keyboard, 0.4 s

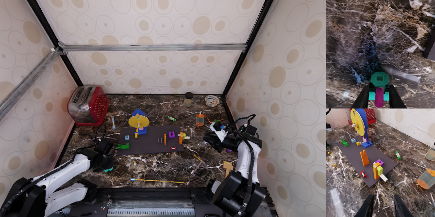R 232 680 370, -70 45 55, 62 0 78, 28. L -321 858 280, -7 98 18, 95 1 31, 30. Camera 885, 0 77 64, 100 0 0

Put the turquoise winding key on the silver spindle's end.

L> a1 f9 w3 x1
